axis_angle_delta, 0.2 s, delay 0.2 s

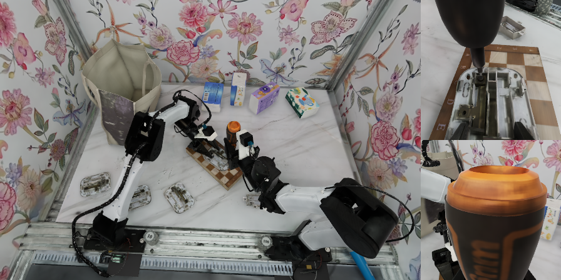R 302 -70 188, 88 48 -1, 48 -88 0, 40. L 334 -8 49, -53 -73 -43, -81 58 0, 42. Camera -150 -14 859, 55 2 -83, 4 -100 0

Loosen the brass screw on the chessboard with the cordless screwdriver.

right position: -0.1 0.6 -3.1; rotation: -0.70 0.67 0.25 6.3; gripper: 0.0
left position: 0.0 0.0 0.0; gripper: 3.1
